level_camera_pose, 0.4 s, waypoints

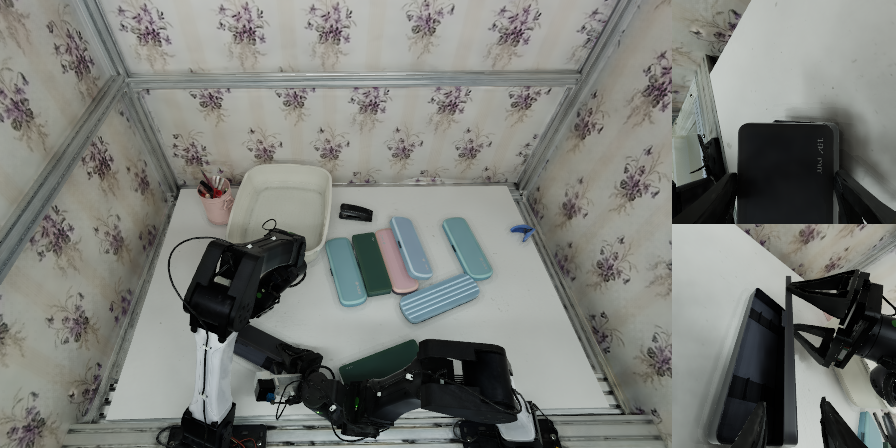R -118 813 302, -71 26 66, 28 -74 60, 36. L -235 824 388, -67 65 -35, 31 68 67, 67. Camera 878, 0 77 64, 100 -1 0
R470703326429526566528426560036 L441706347433565465531568567067

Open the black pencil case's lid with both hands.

R470704325429527565527425561000 L441706347433565464531568567027
